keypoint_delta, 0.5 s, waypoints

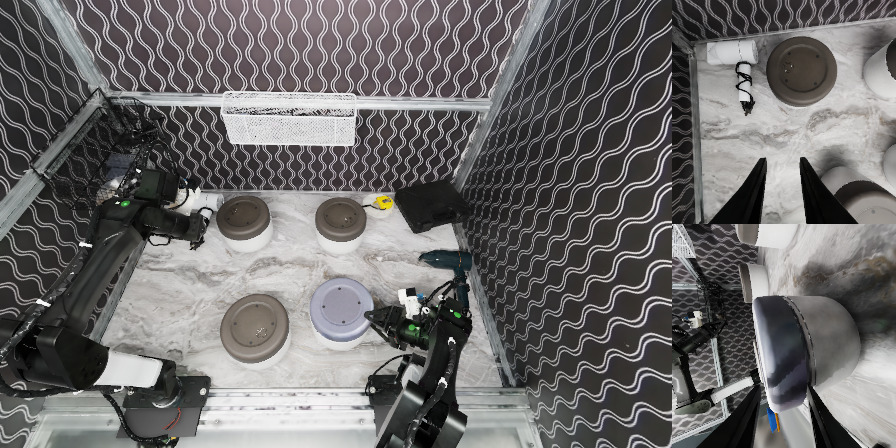R 115 764 294, -81 42 42, 38 91 -18, 46. L -351 643 489, 6 86 51, 99 0 -12, 34. Camera 885, 2 78 62, 100 -3 0

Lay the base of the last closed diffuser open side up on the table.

R519504500498506492496497496 L500500500504500499495500500
